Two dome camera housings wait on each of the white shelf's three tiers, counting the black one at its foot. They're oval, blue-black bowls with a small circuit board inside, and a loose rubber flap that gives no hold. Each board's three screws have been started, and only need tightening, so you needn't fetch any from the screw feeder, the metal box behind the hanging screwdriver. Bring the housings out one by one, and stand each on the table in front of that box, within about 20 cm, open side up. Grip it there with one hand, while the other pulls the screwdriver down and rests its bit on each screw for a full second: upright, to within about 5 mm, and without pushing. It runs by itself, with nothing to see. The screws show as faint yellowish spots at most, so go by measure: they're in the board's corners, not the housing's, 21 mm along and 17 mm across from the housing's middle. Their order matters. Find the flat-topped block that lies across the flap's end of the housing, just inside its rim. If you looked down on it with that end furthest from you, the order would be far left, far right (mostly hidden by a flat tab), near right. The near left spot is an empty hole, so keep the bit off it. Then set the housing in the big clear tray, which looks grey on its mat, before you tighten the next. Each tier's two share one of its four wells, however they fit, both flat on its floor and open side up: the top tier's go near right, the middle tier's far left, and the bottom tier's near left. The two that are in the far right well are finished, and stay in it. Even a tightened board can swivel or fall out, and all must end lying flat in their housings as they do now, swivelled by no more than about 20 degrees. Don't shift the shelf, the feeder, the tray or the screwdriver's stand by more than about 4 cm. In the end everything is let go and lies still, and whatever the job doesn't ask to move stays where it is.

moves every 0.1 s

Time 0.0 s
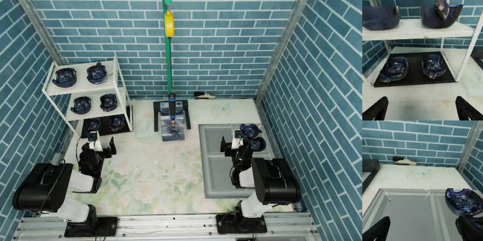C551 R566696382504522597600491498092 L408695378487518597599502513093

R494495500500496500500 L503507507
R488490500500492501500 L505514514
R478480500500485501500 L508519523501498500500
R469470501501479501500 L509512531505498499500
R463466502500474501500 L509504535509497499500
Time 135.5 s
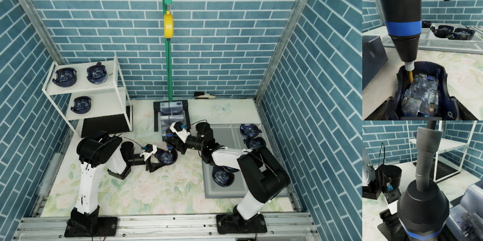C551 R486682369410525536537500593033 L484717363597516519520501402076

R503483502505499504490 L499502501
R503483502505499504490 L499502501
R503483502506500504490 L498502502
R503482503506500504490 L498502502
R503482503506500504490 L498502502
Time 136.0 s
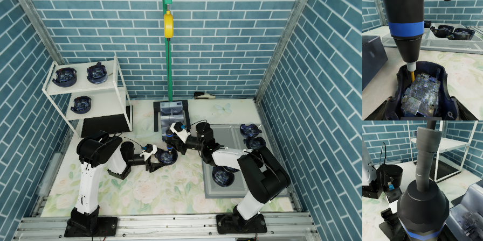C551 R486682369410526535536500593033 L484717363597516519520501402076

R503483504506500504490 L498502502
R502485504506500503490 L499502501
R501488503505500503490 L499502502
R498491501504500502490 L498502502
R498493500503499502490 L498502502
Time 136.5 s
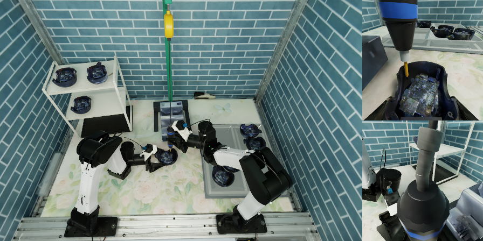C551 R487678370409522536537498593033 L484717363597516519520501402076

R498496499 L498502502
R499498500 L498502502
L499502501
L498502502
L498502502
L499502502
L499502502
L498502502
L498502502
L498502502
L498502502
L498502502
R497503499 L498502502
R494505498 L498502502
R495505498 L499502502
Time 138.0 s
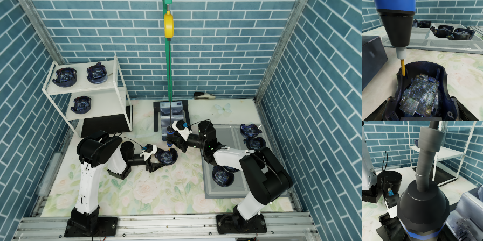C551 R487677370409520536536496593033 L484717363597516519520500402076

R494507498 L499502501
R495510499 L498502502
R496513500 L498502502
R497515500498502499490 L498502501
R498515500498502499490 L499502502
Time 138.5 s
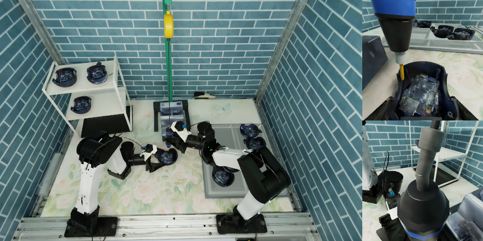C551 R486678369409519536535495593033 L484717363597516519520500402076

R498515500498502499490 L498502502
R498513500 L498502502
R498511500 L498502502
R498509500 L498502502
R498509500 L499502502
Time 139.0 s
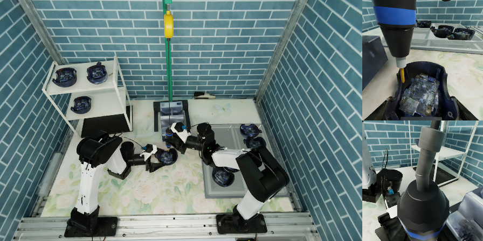C551 R485679369409519536536495593033 L484717363597516519520500402076

R498509500 L498502502
R498509500 L498502502
R499508500 L498502502
R500506500 L498502502
R500503500 L499502502
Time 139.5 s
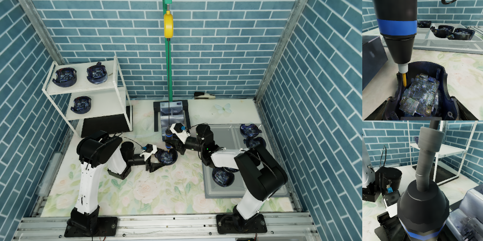C551 R485681369409520537537496593033 L484717363597516519520500402076

L499502502
L498502502
L498502502
L498502502
R498500499 L499502501
R496500499 L499502502
R495500499 L498502502
R495499499 L498502502
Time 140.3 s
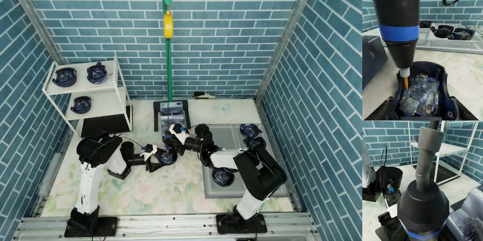C551 R484682369409521537537497593033 L484717363597516519520500402076

R494498500 L498502502
R494497500 L498502502
R494497501 L499502501
R493496501 L498502502
R492496500 L498502502
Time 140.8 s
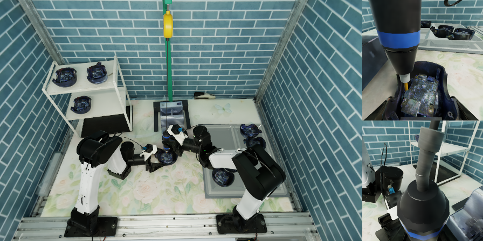C551 R482683368410521537538497593033 L484717363597516519520500402076

R492495500 L498502502
R493495501 L499502502
R495494501 L498502502
R496494502 L498502502
R496494502 L498502502
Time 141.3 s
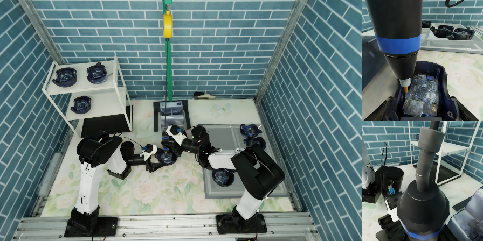C551 R481683368410522538538497593033 L484717363597516519519500402076

R496493502 L498502502
R497494501 L499502502
R499496501 L498502502
L498502502
L498502502
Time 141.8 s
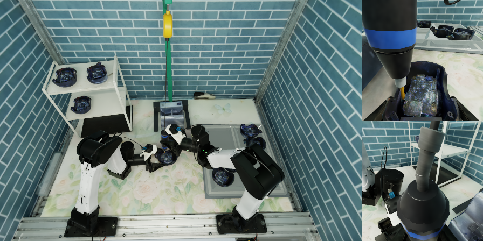C551 R480682368410521537538497593033 L484717363597516519519500402076

L498502502
R499499499 L498502502
R498499498 L498502502
R497499498 L498502502
R496499498 L498502502
R497499499 L498502502
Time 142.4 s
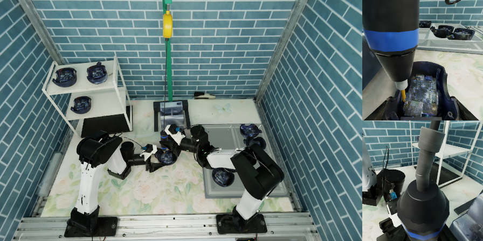C551 R480682368409521537537497593033 L484717363597516519519500402076

L498502502
L498502502
L498502502
R500499501 L498502502
R500498501 L498502502
R502493501502501501490 L498502502
R504487501503500502490 L498502502
R506482501504500503490 L498502502
R509477500505500503490 L498502502
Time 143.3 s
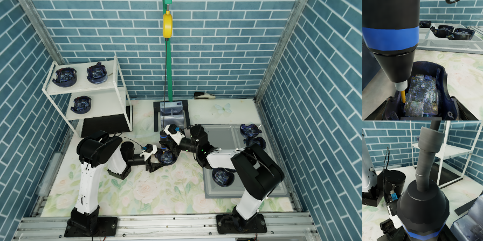C551 R479681367409520536536497593033 L484717363597516519519500402076

R514478502504500502490 L498502502
R517481504502500501490 L498502502
R516488505 L499502502
R513492504500499500490 L498502502
R511493502 L498502502
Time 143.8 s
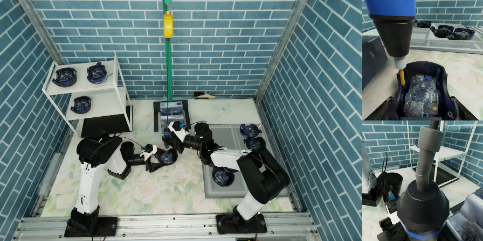C551 R483678369410520537538498593033 L484717363597516519519500402076

R511493502501498499490 L498502502
R511493502 L498502502
R509494501 L498502502
R506497499 L498502502
R505497499 L498502502
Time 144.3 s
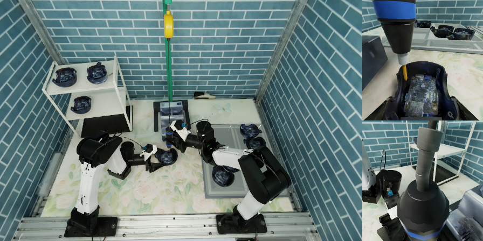C551 R486678370409522536537499593033 L484717363597516519519500402076

R504497499 L499502502
R504497499 L499502502
R505497499 L498502502
R505497499 L498502502
R505497499 L498502502
R504497499 L499502502
